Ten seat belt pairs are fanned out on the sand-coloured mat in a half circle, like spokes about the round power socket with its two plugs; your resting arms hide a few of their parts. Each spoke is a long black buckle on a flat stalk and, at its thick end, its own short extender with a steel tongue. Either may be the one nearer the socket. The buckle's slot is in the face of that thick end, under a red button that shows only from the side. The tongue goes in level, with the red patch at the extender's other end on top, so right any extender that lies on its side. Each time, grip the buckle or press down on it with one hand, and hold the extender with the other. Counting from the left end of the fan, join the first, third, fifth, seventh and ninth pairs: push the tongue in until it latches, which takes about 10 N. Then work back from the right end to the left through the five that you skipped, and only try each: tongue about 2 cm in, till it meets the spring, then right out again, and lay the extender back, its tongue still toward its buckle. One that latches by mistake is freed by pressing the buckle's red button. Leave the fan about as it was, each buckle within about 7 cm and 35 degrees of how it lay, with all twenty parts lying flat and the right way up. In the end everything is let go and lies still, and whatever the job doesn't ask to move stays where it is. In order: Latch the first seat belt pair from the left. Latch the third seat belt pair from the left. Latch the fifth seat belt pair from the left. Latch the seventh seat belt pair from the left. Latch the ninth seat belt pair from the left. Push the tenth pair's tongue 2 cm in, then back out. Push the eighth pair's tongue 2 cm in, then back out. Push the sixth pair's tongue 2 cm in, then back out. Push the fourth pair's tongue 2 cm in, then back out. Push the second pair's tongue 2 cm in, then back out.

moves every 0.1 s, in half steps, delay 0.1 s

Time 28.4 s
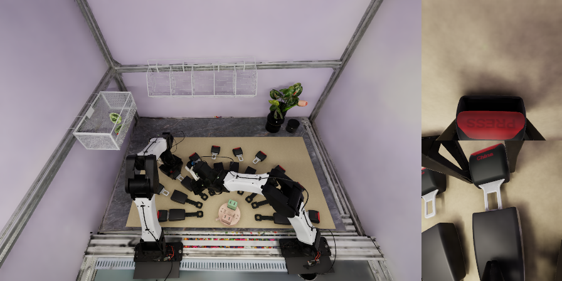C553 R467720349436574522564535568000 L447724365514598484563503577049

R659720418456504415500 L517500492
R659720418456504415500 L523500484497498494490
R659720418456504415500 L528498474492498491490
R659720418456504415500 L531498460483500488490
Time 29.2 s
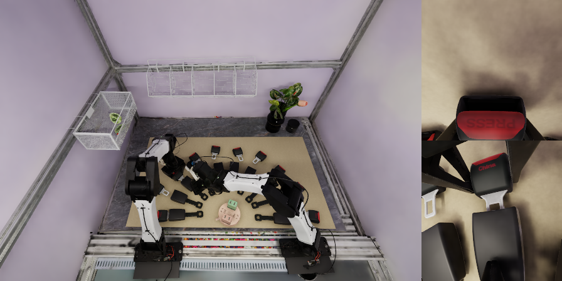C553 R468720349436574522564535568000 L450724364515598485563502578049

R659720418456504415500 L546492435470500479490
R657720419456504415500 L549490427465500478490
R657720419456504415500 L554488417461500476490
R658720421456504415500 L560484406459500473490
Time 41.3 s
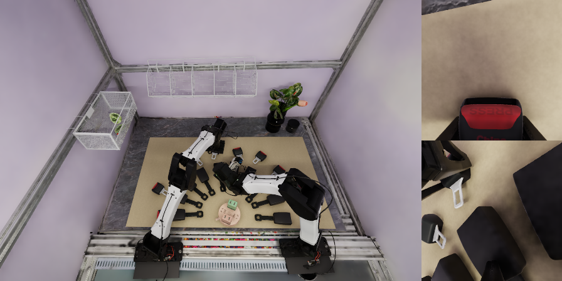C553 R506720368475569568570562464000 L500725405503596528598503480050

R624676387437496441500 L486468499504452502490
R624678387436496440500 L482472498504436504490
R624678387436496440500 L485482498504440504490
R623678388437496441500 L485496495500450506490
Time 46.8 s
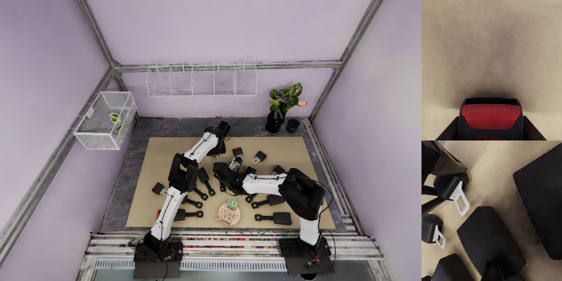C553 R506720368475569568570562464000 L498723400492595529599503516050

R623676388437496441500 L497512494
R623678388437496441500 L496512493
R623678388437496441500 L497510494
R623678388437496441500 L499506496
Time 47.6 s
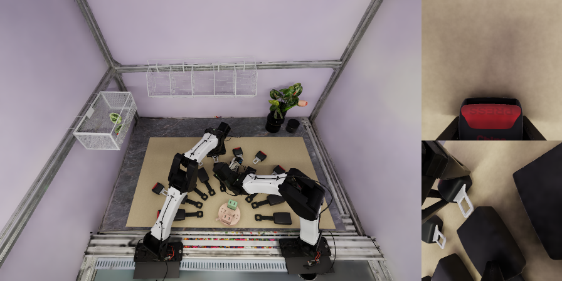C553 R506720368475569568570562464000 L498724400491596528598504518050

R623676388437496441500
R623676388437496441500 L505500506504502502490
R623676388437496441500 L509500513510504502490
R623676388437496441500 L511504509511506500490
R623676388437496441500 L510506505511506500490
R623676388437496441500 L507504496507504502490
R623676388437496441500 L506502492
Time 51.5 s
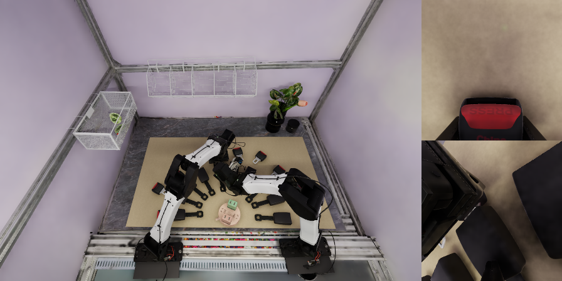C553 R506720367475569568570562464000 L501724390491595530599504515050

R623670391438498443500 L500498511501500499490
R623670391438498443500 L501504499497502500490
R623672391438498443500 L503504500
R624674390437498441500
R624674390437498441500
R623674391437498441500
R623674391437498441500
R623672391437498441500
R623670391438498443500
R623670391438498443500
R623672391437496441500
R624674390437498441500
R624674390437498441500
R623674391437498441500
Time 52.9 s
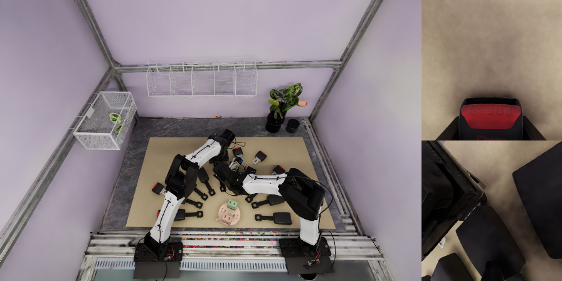C553 R506720367475569568570562464000 L501725390491595530599505515050

R624674390437498441500
R596634419455498455500 L496518496496500501490
R570594446471500469500 L492534488493498504490
R530530483492502491500 L491538487491498505526
R492462518511506512500 L489542485491498505526
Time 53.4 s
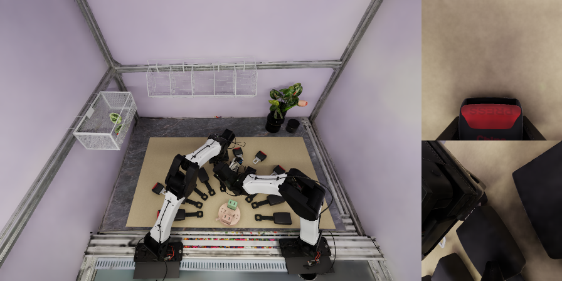C553 R506720368474568569569563464000 L502724390491595530599504514065

R497442511509504513500 L489534485493498504519
R500422506509502513500 L488528484493498504500
R520422492503500509500 L488492487500498500500
R538432479496498504500 L489456488507498496500
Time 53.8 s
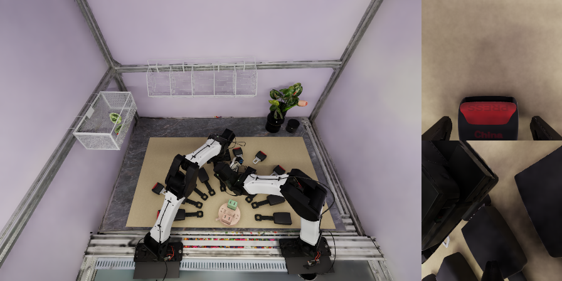C553 R506715368473566570568565465000 L502724390492595530599504514075

R587466455476494489500 L499412490519498488500
R630504431458490476500 L510376496529500481500
R669518435440490468500 L543386485538504473500
R686514444429490468500 L570416473541506470500
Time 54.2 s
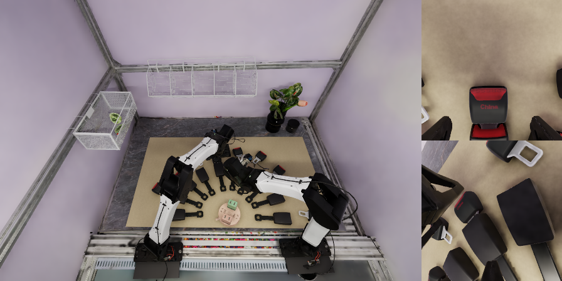C553 R523710363478576561572555457000 L503706391501590543599493514075

R682506475425494472500 L608466437536512469500
R670498498422496477500 L636494420537516466500
R639486540426500485500 L643506407537516463460
R622494564425504487500 L641500405537514460460
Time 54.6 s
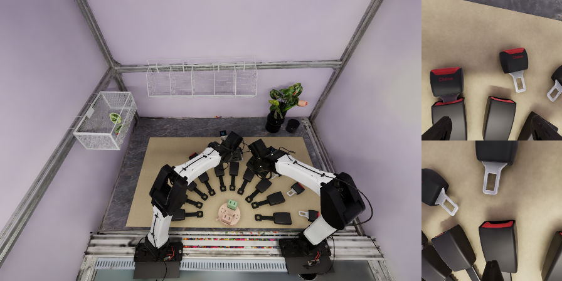C553 R553708371492594534573529437000 L522703376519582554598478498057

R585504571438504492500 L620494418534510463460
R560502567453504497500 L602494427527508467464
R525500539470502500540 L564504451518502478473
R503500524484500504540 L532514473510498488495
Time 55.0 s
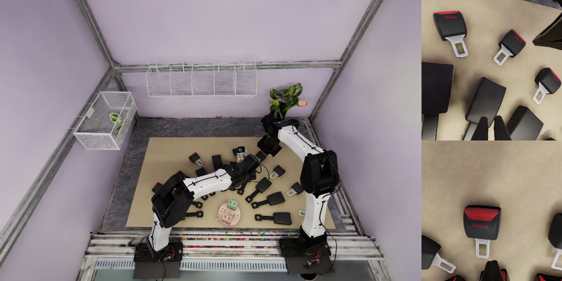C553 R566709392497599515569513428027 L543703359538570560592465483000

R493510504489498502540 L504528493504492496500
R490518504491500503540 L490544501501492501500
R487524507491500503534 L487556501497492506500
R488524508491500503515 L486566502497494508500
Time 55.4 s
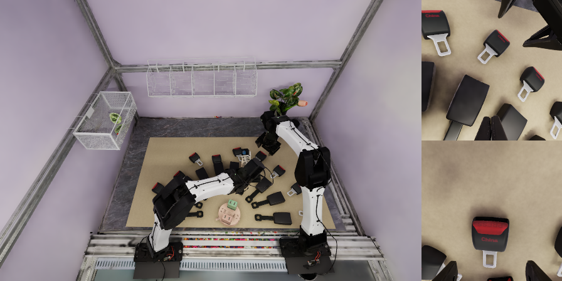C553 R566712394497599512569510428079 L544702360540568562591462483000

R490514504494500503500 L486566499495494510500
R493506498 L486560499497494508500
R493498493 L486550499498494507500
R493496493 L486544499497494506500
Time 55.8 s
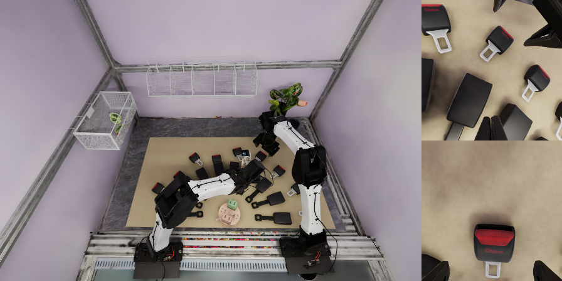C553 R565714395498599511569509428080 L544705360538569561592464484000

R493496493 L486544499497494506500
R493496493 L486544499497494506500
R495496494 L485540498497496506500
R496496496 L487530498498496504500
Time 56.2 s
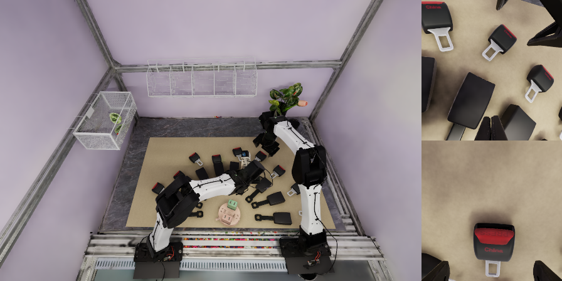C553 R565714395497599510569509428080 L543708359536570561593465485000

R497498497 L494512500
hold
L501496501
hold
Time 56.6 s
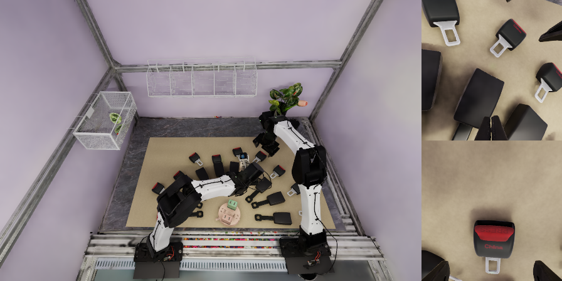C553 R565714394496599509569509428080 L543710360535571562593466487000

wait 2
L499504499497502503500
R497502500500502500500 L496506498
R496510498497504500500 L497514503496500507500
R493516498497506500500 L497522506494500508500
R492528497493504498500 L500528508493500510500
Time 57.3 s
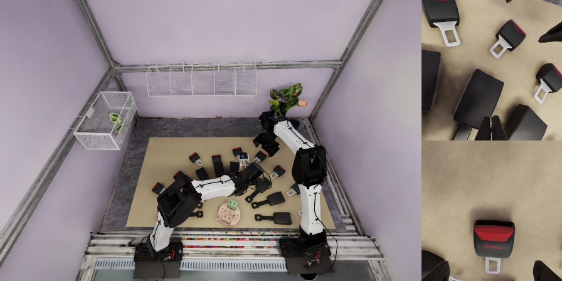C553 R565714394496600509568509427080 L542712360534572561593467487000

R492538497492502497500 L502522514496500507500
R493546498490502498500 L505512512
R497548497489500497500 L507506510
R499542501492500497500 L507504507
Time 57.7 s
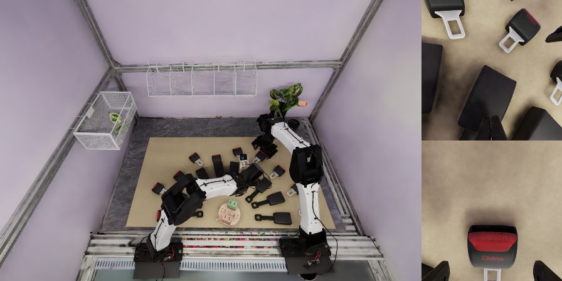C553 R564721393498600504567504426080 L542716360531574560595470488000

R499536501493500498500 L507506507
R500526500 L507506507
R500518503 L504510504500500500500
R500510503 L496520498496502504500
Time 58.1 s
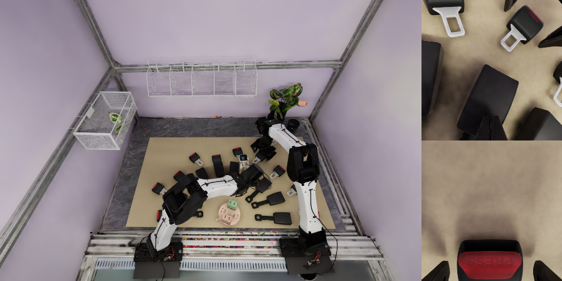C553 R564725393498600500568501426080 L542718361531574560595470488000

R501508504 L488530492493502510500
R501508504 L485534490491502511500
R500508503 L482538487490502512500
R501508504 L483534488491502511500
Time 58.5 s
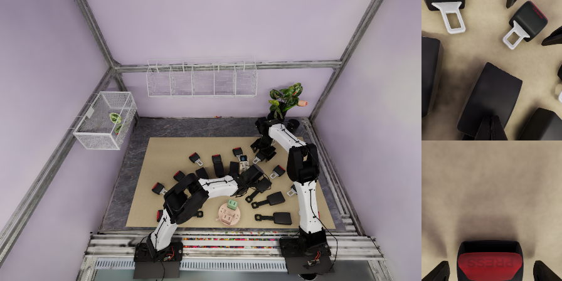C553 R564725393498600500568501426080 L542719360530575559595471489000

R500508503 L483532488491502511500
R501506501 L483532488491502511500
R501504501 L483532488491502511500
L483532488491502511500
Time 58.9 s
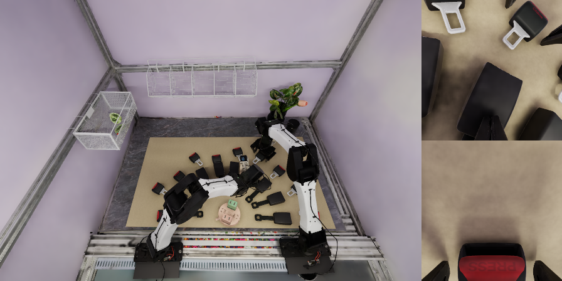C553 R564726394498600501568502426080 L542719360530575559595471489000

L483532488491502511500
L483532488491502511500
L485532490491502511500
L485532490491502511500
L486528491493502510500
R500502500499500499460 L482534487491502511500
R500502500500500500460 L479538484488504514500
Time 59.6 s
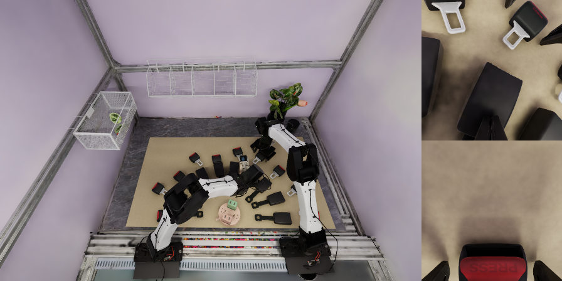C553 R564726394498600501568502426062 L542719360530575559595471489000

R501500499500500500472 L464558470481504521500
R503498500500500500484 L451578459475506529500
R501490499500500500484 L426608441466506540500
R500482500501498501484 L402638424457508551500
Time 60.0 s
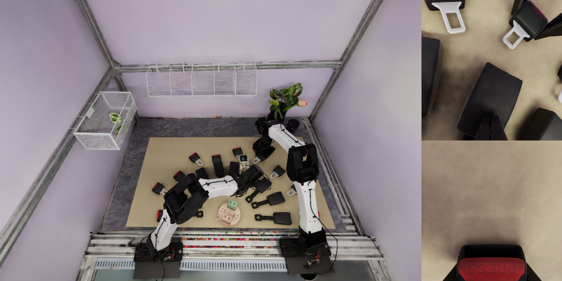C553 R564726394498600501567501426051 L542719360530575559595471488000

R497478500501486501490 L386660412451506559500
R496472501501476501490 L372682401444506566500
R491472505503458500490 L369686398442506567500
R490474510504446502490 L365694396441506569500
R491480508504456502490 L366690398441506569500
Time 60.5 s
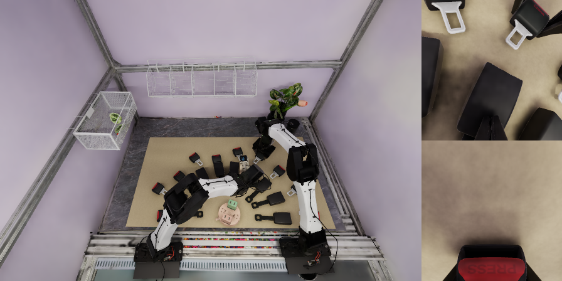C553 R564725394498600501577502436051 L542719360530575559595471488000

R494486505501470501490 L368684396442506567500
R493486504501484501490 L369682398442506567500
R494484505501492501490 L369682398444506566500
R496482504503494500490 L368682399444506566500
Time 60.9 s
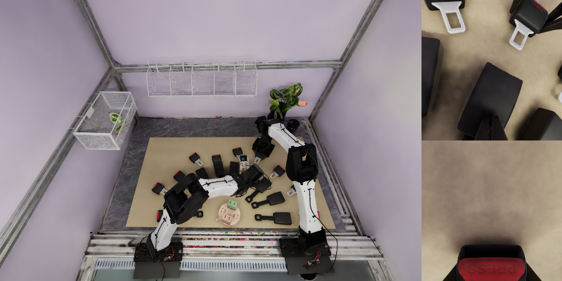C553 R563725395497600500583502445051 L542719360530575559595471489000

R496480504 L368682399444506566500
R493480501 L369682398444506566500
R490480498504498502490 L369682398444506566500
R483482488 L369682398444506566500
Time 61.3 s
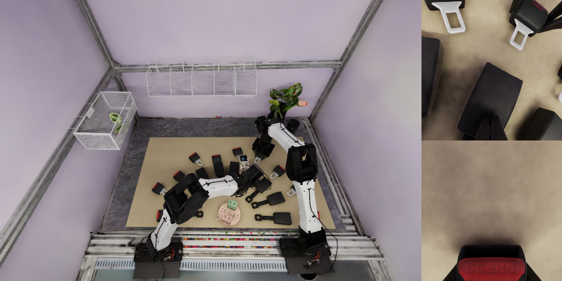C553 R563725395497600500584502446051 L542719360530575559595471489000

R478482479 L368682399444506566500
R478482474 L369682398444506566500
R480476472 L369682398444506566500
R483480472501500501490 L368682399444506566500
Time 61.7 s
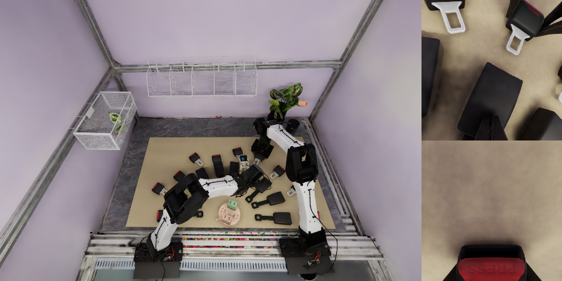C553 R562726393499600501585502447051 L542719360530575559595471489000

R484484474 L368682399444506566500
R487486477 L369682398444506566500
R488488476497500503490 L369682398444506566500
R488488476 L368682399444506566500
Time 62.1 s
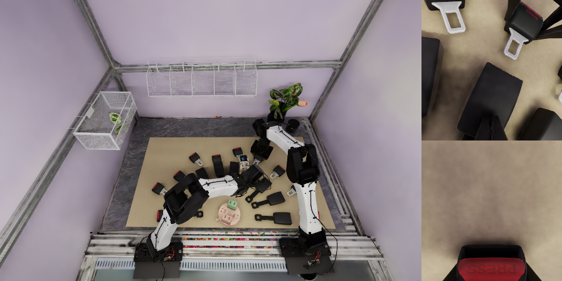C553 R561726392499600503585502447051 L542719360530575559595471488000

R488488476 L368682399444506566500
R488488476 L369682398444506566500
R488488476 L369682398444506566500
R489488477 L369682398444506566500
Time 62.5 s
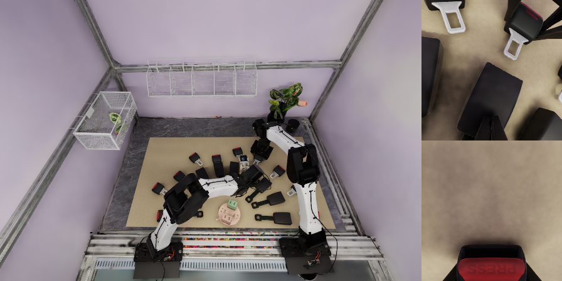C553 R560726391499600502585502447051 L542719360530575559595471488000

R492488483 L369682398444506566500
R500488492 L368682399444506566500
R506488503 L368682399444506566500
R508488509 L369682398444506566500
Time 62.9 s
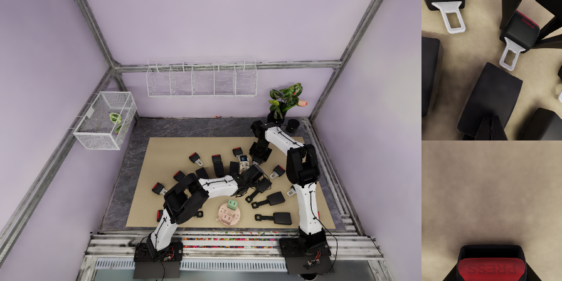C553 R558726387497600498585501447051 L542719360530575559595471488000

R508488512 L369682398444506566500
R508490514507502499490 L369682398444506566500
R505490514507502499490 L368682399444506566500
R504492513506500497490 L369682398444506566500
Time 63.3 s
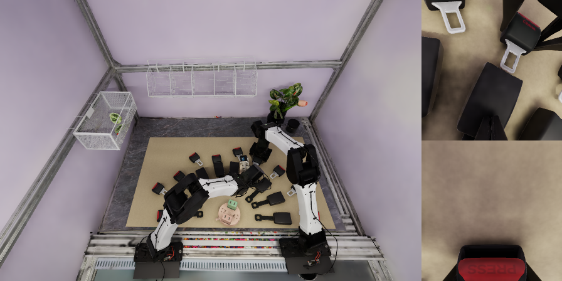C553 R558725387497600498585502447051 L542719360530575559595471488000

R504496513 L368682399444506566500
R504498513 L369682398444506566500
R502498511 L369682398444506566500
R501498510 L368682399444506566500
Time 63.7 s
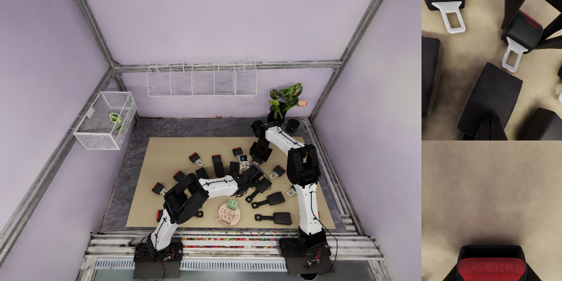C553 R559725387498600499585501447051 L542719360530575559595471488000

R501500507 L369682398444506566500
R500502506 L369682398444506566500
R501504504 L368682399444506566500
R500504503 L369682398444506566500
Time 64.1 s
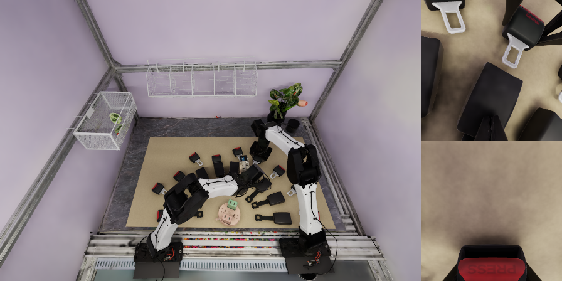C553 R559724388498600500585502447051 L542719360530575559595471488000

R500506500 L369682398444506566500
R500506500 L369682398444506566500
R501506499 L369682398444506566500
R501506499 L369682398444506566500
R500506497 L368682399444506566500
R501506499 L369682398444506566500
R500506497 L369682398444506566500
R497508497500498500490 L368682399444506566500
R499510496 L369682398444506566500
R499512493 L369682398444506566500
R499512490 L368682399444506566500
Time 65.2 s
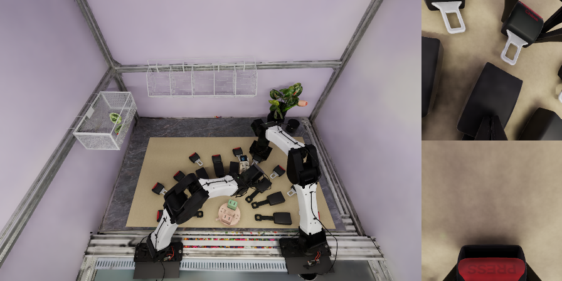C553 R558724389497600502585503447051 L542719360530575559595471488000

R499510487 L368682399444506566500
R499506490 L368682399444506566500
R500506489 L369682398444506566500
R499506487 L369682398444506566500
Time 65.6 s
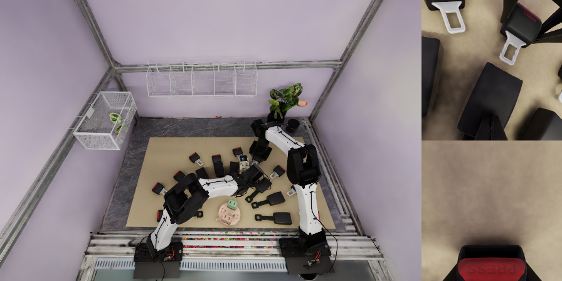C553 R558725389497600502585503447051 L542719360530575559595471488000

R499506487 L368682399444506566500
R499502490 L368682399444506566500
R499498496 L369682398444506566500
R500496500 L369682398444506566500
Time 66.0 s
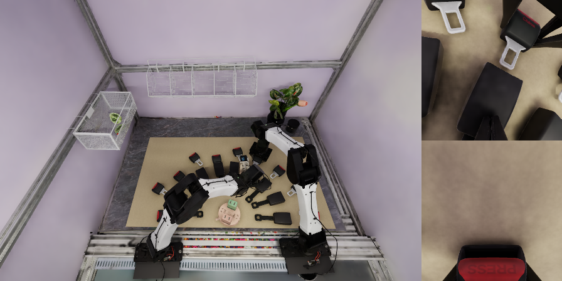C553 R559726388498600500585502447051 L542719360530575559595471488000

R501496499 L368682399444506566500
R501496499 L369682398444506566500
R499496499 L368682399444506566500
R500494500 L368682399444506566500
R500494500 L369682398444506566500
R500494500 L369682398444506566500
R500494500 L368682399444506566500
R500494500 L369682398444506566500
R500496500 L369682398444506566500
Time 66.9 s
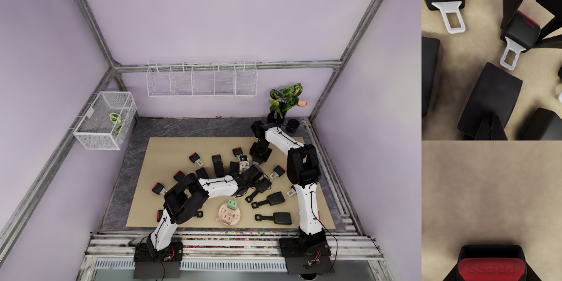C553 R559726388498600500585502448051 L542719360530575559595471488000

L369682398444506566500
L368682399444506566500
L369682398444506566500
L369682398444506566500
R500502506504502499490 L368682399444506566500
R501504510507502496490 L368682399444506566500
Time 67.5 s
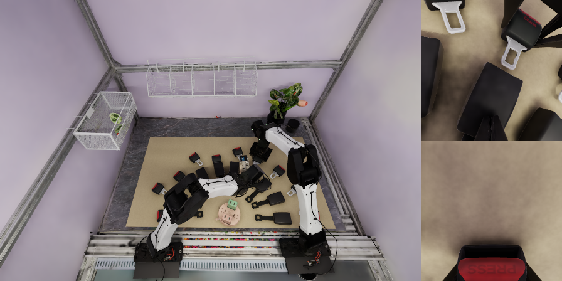C553 R559726388498600501585502448051 L542719360530575559595471488000

R500506508510504496490 L368682399444506566500
R494504505512504495490 L369682398444506566500
R489502497509502497490 L369682398444506566500
R485504490 L368682399444506566500
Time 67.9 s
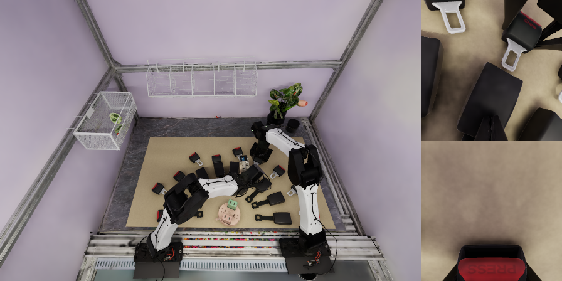C553 R559726388500600504585502448051 L542719360530575559595471488000

R484504485 L368682399444506566500
R482504481 L369682398444506566500
R480504475499504501490 L368682399444506566500
R478504471494504503490 L369682398444506566500
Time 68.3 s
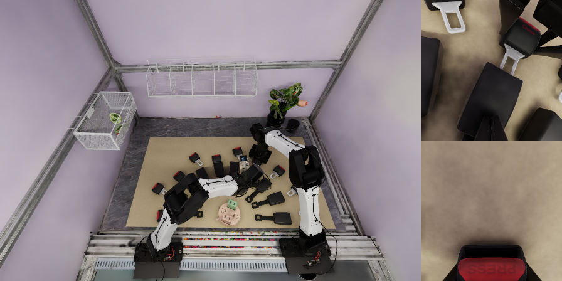C553 R558726385500600506585502448051 L542719360530575559595471488000

R476502460486502505490 L369682398444506566500
R474504445477500508490 L368682399444506566500
R471506434470500509490 L368682399444506566500
R473508424466498510490 L369682398444506566500
